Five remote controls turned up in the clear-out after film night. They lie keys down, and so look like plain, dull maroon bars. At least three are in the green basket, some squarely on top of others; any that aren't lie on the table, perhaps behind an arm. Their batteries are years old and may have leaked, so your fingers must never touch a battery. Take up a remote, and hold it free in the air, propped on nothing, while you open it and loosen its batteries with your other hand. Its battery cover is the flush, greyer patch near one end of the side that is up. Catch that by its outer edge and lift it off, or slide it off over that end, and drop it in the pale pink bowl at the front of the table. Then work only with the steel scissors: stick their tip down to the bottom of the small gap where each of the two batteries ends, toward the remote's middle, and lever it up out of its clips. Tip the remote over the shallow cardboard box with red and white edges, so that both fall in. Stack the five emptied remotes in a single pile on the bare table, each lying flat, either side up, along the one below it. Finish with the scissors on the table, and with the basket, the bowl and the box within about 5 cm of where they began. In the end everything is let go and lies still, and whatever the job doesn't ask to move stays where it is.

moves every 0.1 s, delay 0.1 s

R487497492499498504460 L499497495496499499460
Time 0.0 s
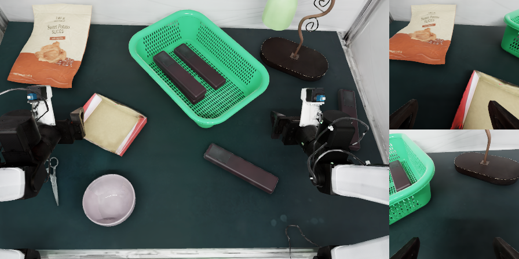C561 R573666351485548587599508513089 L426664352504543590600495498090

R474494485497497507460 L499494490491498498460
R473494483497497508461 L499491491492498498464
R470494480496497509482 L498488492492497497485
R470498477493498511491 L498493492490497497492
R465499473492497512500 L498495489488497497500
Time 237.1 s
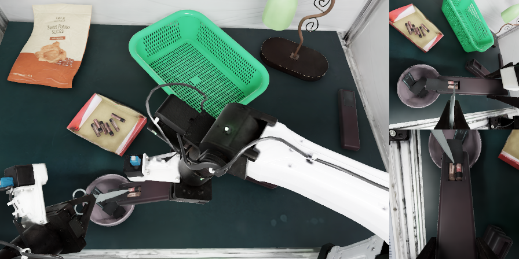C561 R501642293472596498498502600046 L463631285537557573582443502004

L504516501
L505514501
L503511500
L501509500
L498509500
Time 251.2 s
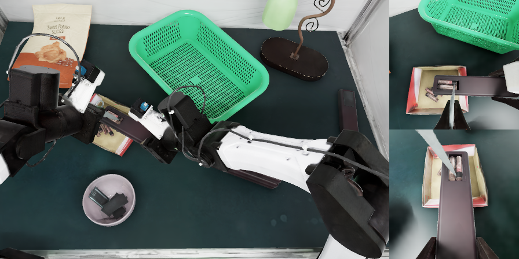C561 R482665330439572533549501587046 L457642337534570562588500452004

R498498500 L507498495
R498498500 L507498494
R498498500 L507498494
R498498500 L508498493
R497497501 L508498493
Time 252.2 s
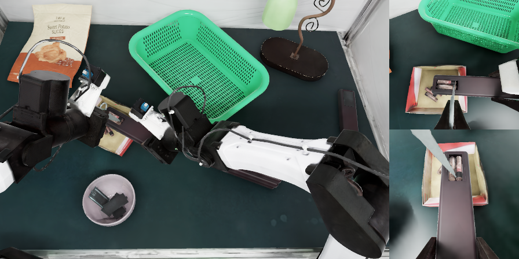C561 R482665330439572533549501587046 L459643336531570564588504453004

R497497501 L505502493497502497497
R498497501 L505502493497502497497
R497497501 L505502493497502497497
R497497501 L505502493497502497497
R498497501 L505502493497502497497
R498497501 L505502493497502497497
R498497501 L505502494497502497497
R498498501 L504502494497502498497
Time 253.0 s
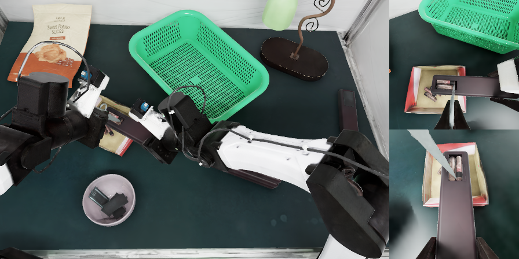C561 R482665330439572533548501588046 L459643335532569565588503453004

R499498501 L502503496
L502503496
L502502497
R502500503 L503500499
R502500503 L503499499
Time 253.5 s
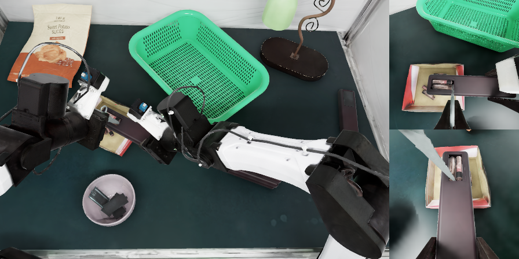C561 R481664330437571532547502588046 L459643334532570563588501453004

R503500503 L503499499
R503501503 L503499499
R502500503 L503499499
R502501503 L502499499
R502501503 L502499499
R502501503 L502499499
R502500503 L502499499
R502500503 L502499500
R502500502 L502499500
R502500502 L498501501
L494503503499501498497
L493503504
L493504504
L495503503502500503497
L497503502503499506497
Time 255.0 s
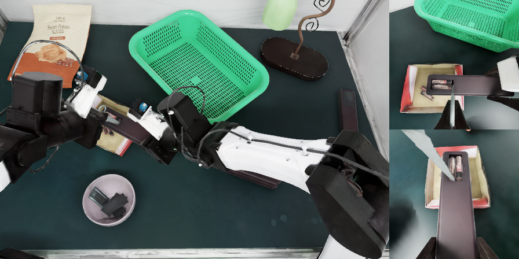C561 R481664330438571532547501588046 L459644335536570562587498451004

L500503500506498511497
L502503499508498514497
L503505496512497519497
L503505494515497521497
R498498500 L500504495515497519497
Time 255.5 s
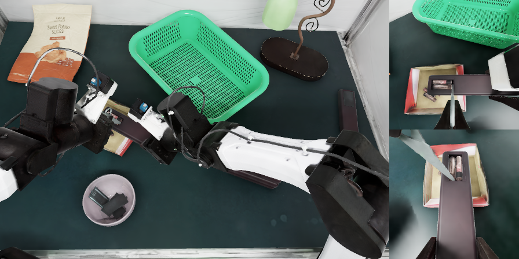C561 R482665330439572533548501588046 L461645334529569566585512450004

R497498500 L497502498513497516497
R497497501 L494501500511496513497
R497497501 L493501501510496512497
R497497501 L492501501509496511497
R497497500 L491501502508496510497
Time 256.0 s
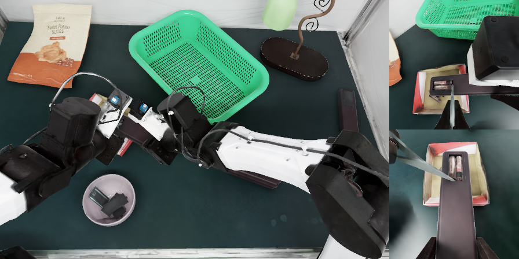C561 R482665330439572533548500588046 L464646332521565573582529450004

R497497500 L491501502508496509497
R497497501 L490501503508496509497
R497497501 L490500503508495509497
R497497500 L490500503507495509497
R497497500 L489501503507495509497
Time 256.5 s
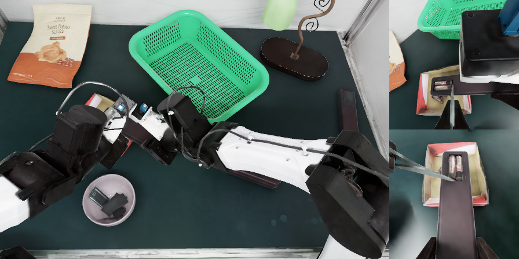C561 R482665330439572533548500588046 L465646331518562576579537451004

R498498500 L489501503507495508497
R498498500 L489502502507495508497
R498499499 L489502502507495508497
R498499499 L489501503506495507497
R498499499 L488501503505495506497
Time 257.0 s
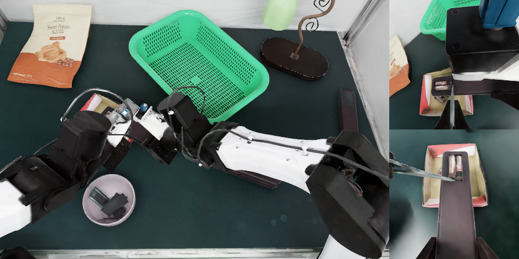C561 R482665330439572534548500588046 L465646330517559579577542452004

R498499499 L487498506499494500497
R499500498 L486495507494493495497
R499500499 L486493508488493490497
L488492508485493487497
R502503498 L489496506484494484497
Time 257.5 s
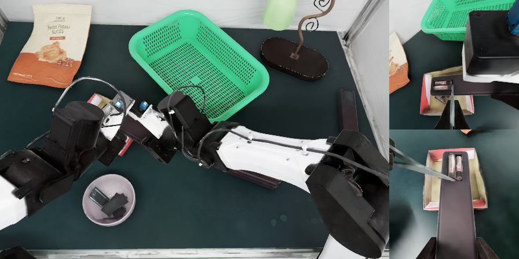C561 R481664331437570534549501587046 L464644332518562577579537452004

R504504497499500497490 L490498504484496481497
R504505498499500497490 L490499504486497479497
R504505499500501497490 L491500504486498479497
R505505499500501497490 L495500504490499484497
R504504499500501497490 L499499503493499489497
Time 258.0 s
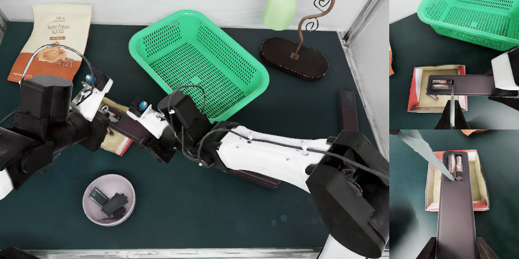C561 R480664330436569533548502588046 L459642335531569565587506452004

R504504499500501497490 L501499504496499494497
R503503500 L502498506498499496497
R503502500 L502496509499499497497
R502501500 L502495511
L502494510
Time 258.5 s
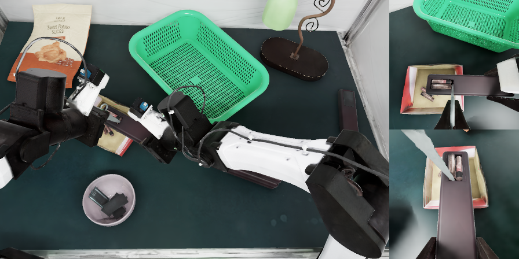C561 R481664331438571534549501587046 L459644336535571561587498451004

L501494510
R499500498 L501494512
R499500497 L501493512502498499497
R498499497 L501493514502498499497
R497499497 L501492515503497499497
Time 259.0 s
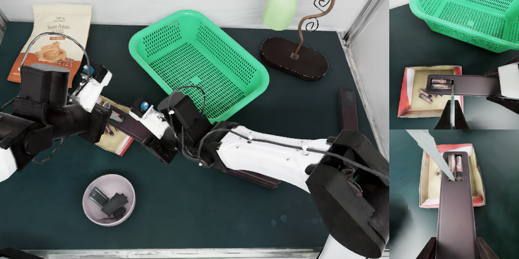C561 R482665331440572535550500587046 L460644337536573559587497451004

R497498497 L500492514503497499497
R496498497499498502490 L499492512504497499497
R496498497499498502490 L499492511505497499497
R496498497499498502490 L499492511505497499497
R496498497 L498491511505497499497
R496498497 L498492511505497499497
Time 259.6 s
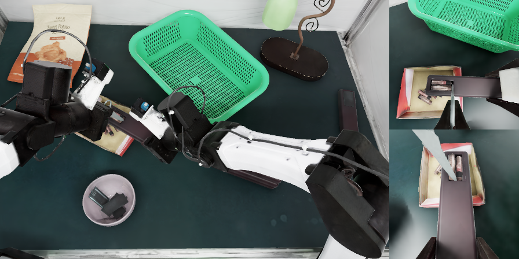C561 R482665331440572535550500587046 L461644338536573558587496450004

R497498498 L499492511505497499497
R497498499 L499492511505497499497
R497498499 L499492510505498499497
R498498499 L498492510505498499497
R498498500 L498492509504498500497
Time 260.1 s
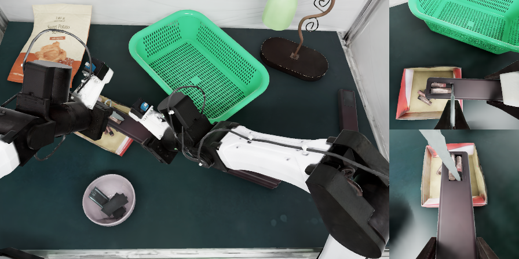C561 R482665330439572534549501587046 L461644339537573558587495451004

L498493508504498500497
L499493508504498500497
L497497502505498503497
L496502497507499506497
L497503494510499510497
